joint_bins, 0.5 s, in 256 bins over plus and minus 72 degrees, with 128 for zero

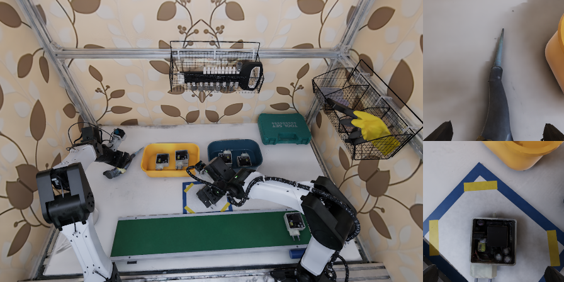R joints 44 100 65 -24 2 3, 308 -13 90, 39 34 -86, 65 -76 0, 91. L joints 13 121 91 -32 21 35, 507 359 76, 51 -26 -82, -46 -89 -1, 79. Camera -107 30 867, 65 -7 -76, -9 -100 2

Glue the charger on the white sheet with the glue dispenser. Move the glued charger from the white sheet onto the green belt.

128 128 128 128 128 128 242 128 128 129 128 128 128 209
